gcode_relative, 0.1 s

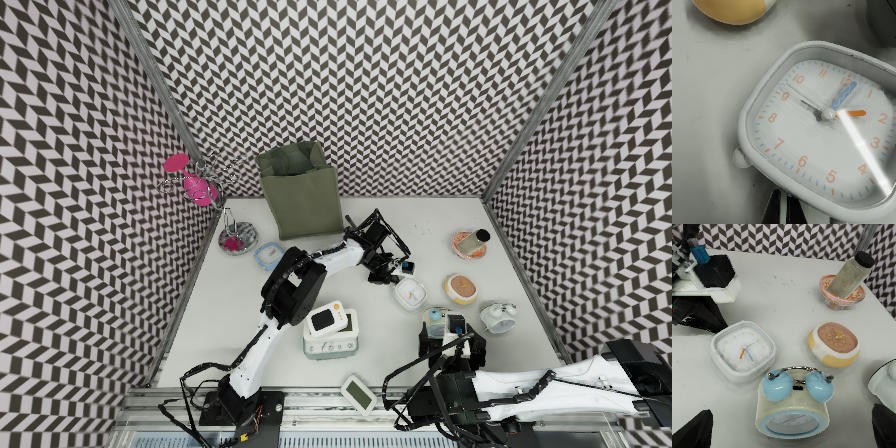R 149 -196 151, 90 -19 -39, -12 -97 19, 91. L 336 -122 31, -16 -67 -73, -92 36 -13, 3. Camera -42 65 794, 63 1 -78, 0 -100 -1

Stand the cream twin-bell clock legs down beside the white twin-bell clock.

T1 G91 G1 X0.0 Y0.0 Z0.0 A0.0 B0.0 C0.0 S92.8
T2 G91 G1 X0.2 Y0.5 Z-0.3 A0.0 B0.2 C0.0 S2.7
